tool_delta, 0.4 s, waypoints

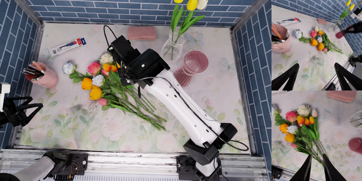R -12 548 213, -11 95 30, 95 2 30, 28. L -386 552 102, 61 54 57, 79 -49 -37, 92. Camera 747, 1 96 26, 100 -1 0

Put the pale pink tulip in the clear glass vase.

R492499502499495501499 L500500500
